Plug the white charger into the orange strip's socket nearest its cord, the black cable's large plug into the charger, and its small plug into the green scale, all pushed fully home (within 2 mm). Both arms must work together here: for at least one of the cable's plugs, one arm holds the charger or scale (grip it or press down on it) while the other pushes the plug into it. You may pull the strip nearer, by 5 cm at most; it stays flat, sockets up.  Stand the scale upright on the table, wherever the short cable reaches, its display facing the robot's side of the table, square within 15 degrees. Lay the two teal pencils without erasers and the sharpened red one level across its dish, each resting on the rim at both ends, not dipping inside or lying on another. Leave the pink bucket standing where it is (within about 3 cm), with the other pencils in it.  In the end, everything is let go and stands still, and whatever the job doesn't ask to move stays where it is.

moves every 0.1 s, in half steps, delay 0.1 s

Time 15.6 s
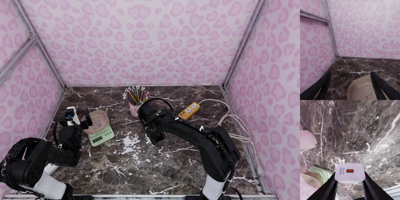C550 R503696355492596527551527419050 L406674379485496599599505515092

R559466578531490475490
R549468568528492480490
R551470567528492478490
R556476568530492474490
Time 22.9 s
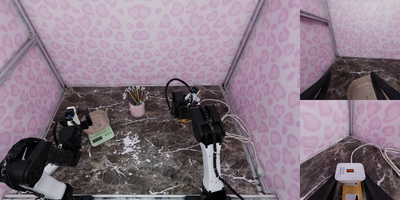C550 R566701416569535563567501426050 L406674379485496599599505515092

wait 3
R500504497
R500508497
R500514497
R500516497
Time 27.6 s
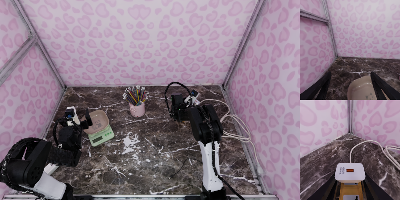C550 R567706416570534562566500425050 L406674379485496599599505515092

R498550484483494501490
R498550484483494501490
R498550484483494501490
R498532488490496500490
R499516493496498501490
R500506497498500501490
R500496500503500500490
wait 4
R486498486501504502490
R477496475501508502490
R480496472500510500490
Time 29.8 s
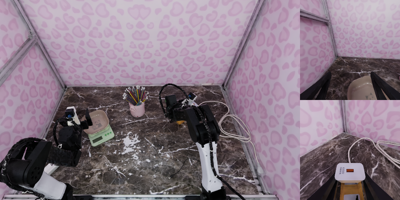C550 R563706409578533554557501418050 L406674379485496599599505515092

R489496473500508500490
R491496479
R493496485
R494496489
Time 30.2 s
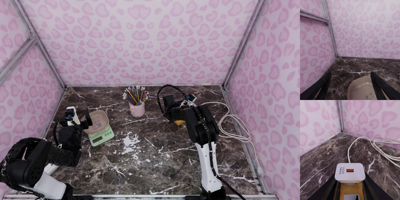C550 R562706407579533551554501416050 L406674379485496599599505515092

R494496492
R494496492
R494496492
R494496492
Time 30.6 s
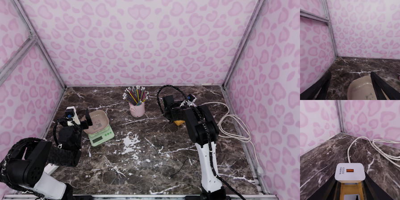C550 R562706407580532551553502415050 L406674379485496599599505515092

R492496493
R492496493
R493496495
R493496495
R493496495
R493496495
R493496495498498501531
R493496495498498501531
R493494495498500501527
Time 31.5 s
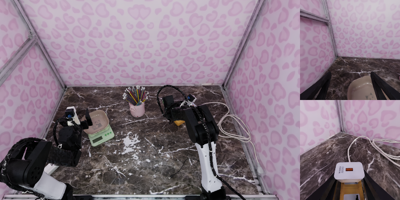C550 R562708406579535551554499416065 L406674379485496599599505515092

R498472507510502500500
R502456516517504499500
R502456519519504498500
R502456516517504499500
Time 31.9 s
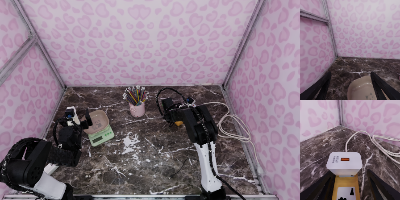C550 R561711404578539550556495417079 L406674379485496599599505515092

R474426503509500505500
R446396487502496512500
R452398456494492515500
R474422426486490514500
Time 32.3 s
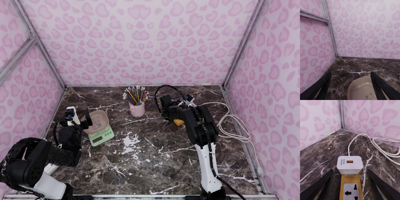C550 R556702405576538552556500417079 L406674379485496599599505515092

R506466401474490513500
R516508421473492508500
R523520423476494509500
R529516424480494511500
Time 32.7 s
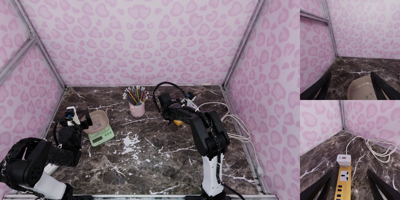C550 R554692394572544554560500420079 L406674379485496599599505515092

R536506410483492511500
R529494434489494512500
R529496436490494510500
R528504432487492510500
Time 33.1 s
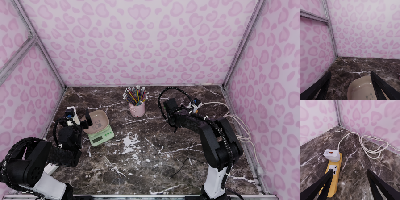C550 R559691383568550553562499421079 L406674379485496599599505515092

R534516411483492508500
R526510436488492507500
R522510437486492508460
R521516430483490508460
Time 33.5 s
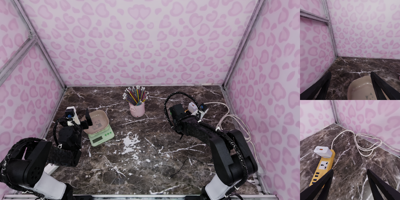C550 R564690372565554553564499423070 L406674379485496599599505515092

R526524410479488509477
R520520428482490506500
R519524431482488509495
R520536425480486511495
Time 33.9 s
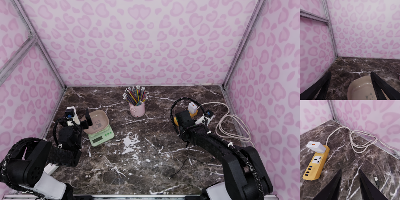C550 R567690362561558554566499425038 L406674379485496599599505515092

R525544406479484512500
R515534429482486509500
R512540434485486510500
R514552430482484509500
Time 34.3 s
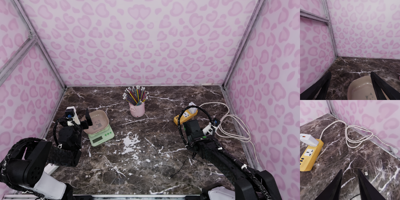C550 R571693351556563554570500428035 L406674379485496599599505515092

R519562418480484511500
R512546437485486510500
R504542451486486508500
R502546455485486507500
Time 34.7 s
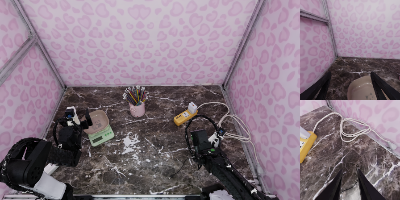C550 R574698341551566555573501431035 L406674379485496599599505515092

R505550455485486507500
R503544459485488507500
R501538466487488506500
R498536471487488506500
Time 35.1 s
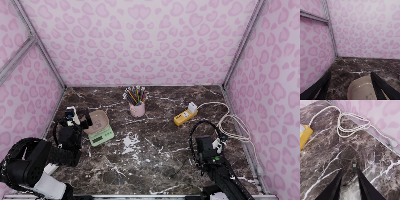C550 R576702336547569555575502434035 L406674379485496599599505515092

R498534471487490506500
R499534473488490504500
R499532473488490504500
R499534473488490504500
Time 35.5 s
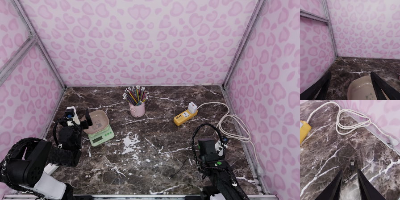C550 R577704334545570556576502435035 L406674379485496599599505515092

R495530478488492504500
R494526482488492504500
R493524485490494503500
R494522487490494503500
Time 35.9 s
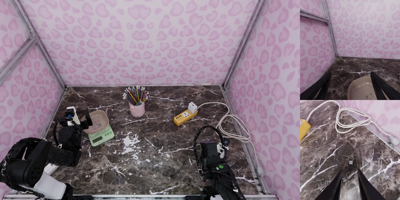C550 R577704332544570556577503436035 L406674379485496599599505515092

R494522489492494503500
R494522489492494503500
R495518491492496503500
R496508495
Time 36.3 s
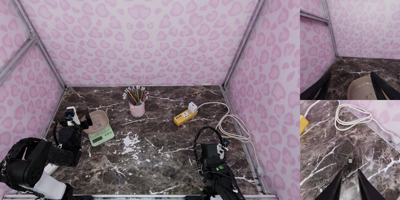C550 R577706331542572555578502438035 L406674379485496599599505515092

hold
hold
hold
hold
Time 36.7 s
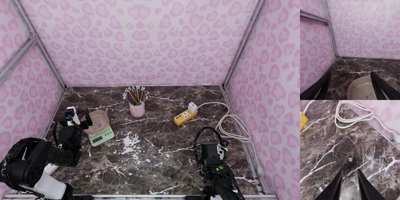C550 R576707331541573555579502439035 L406674379485496599599505515092

R504516505
R506530508
R505530509
R502526516504500499500
R501514524510500500500
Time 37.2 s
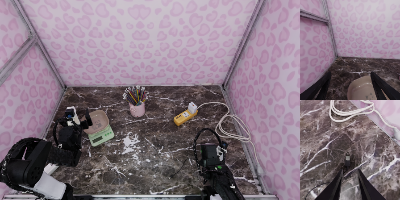C550 R577713329542576550578498438035 L406674379485496599599505515092

R504514525510502500500
R503508520510502500500
R502504522511502501500
R502502522511500501500
